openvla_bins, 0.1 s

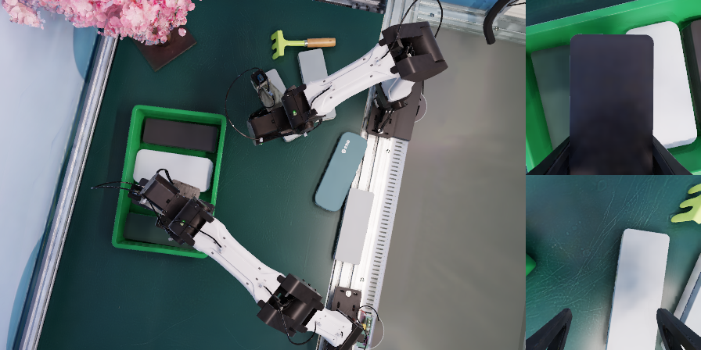R 23 -172 1138, -25 -30 92, 82 -57 4, 86. L -219 71 1083, -36 -4 93, 34 -94 9, 68. Camera 1191, 0 -11 -99

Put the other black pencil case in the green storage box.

129 127 129 128 129 131 241 127 128 129 128 128 124 157
